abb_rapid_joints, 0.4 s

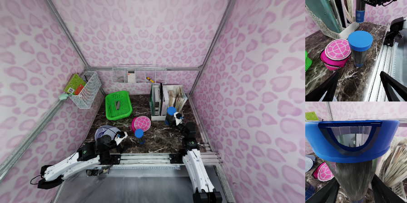R joints 1 29 21 1 -31 -3, 255 -210 243, 84 53 -11, 53 -85 -1, 62. L joints -62 20 30 -41 -2 0, 103 119 181, 43 -75 -51, -87 -50 0, 91. Camera -110 -68 885, 64 0 -77, -1 -100 -1
T_ROB_R: MoveAbsJ [1.4,28.6,21.4,0.6,-30.5,-3.3], vmax, fine, tool0;
T_ROB_R: g_MoveTo 61.6;
T_ROB_L: MoveAbsJ [-62.1,19.7,29.9,-40.7,-1.6,-0.5], vmax, fine, tool0;
T_ROB_L: g_MoveTo 90.8;

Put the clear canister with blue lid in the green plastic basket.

T_ROB_R: g_MoveTo 20.5;
T_ROB_L: MoveAbsJ [-63.1,30.9,26.3,-24.5,-2.6,-0.7], vmax, fine, tool0;
T_ROB_L: g_MoveTo 91.2;
